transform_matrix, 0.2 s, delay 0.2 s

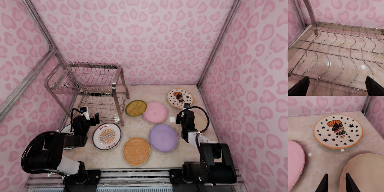R 366 -328 104, 86 -11 -50, -14 -99 -1, 27. L 374 324 94, 93 6 -36, 8 -100 5, 94. Camera -122 -60 890, 64 0 -77, -1 -100 -1
right matrix: 0.496 -0.139 0.857 0.366 -0.082 -0.990 -0.113 -0.328 0.864 -0.014 -0.502 0.104; gripper: 0.027
left matrix: 0.355 0.080 0.931 0.374 0.072 -0.996 0.058 0.324 0.932 0.046 -0.360 0.094; gripper: 0.094

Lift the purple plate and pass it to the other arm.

right matrix: 0.771 -0.024 0.636 0.326 -0.137 -0.982 0.129 -0.313 0.621 -0.187 -0.761 0.093; gripper: 0.026
